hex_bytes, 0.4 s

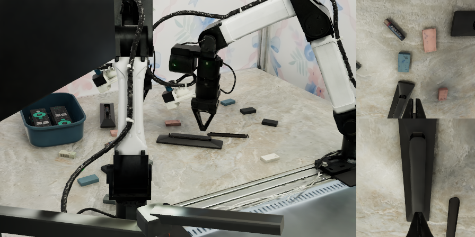R 76 582 1282, -5 100 1, 19 0 98, 0. L -100 530 1312, 0 100 8, -13 -8 99, 0. Camera 639, 1 40 92, 100 -1 0

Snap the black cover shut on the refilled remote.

7C18058FB80876B800FFF800800800800800800FFF
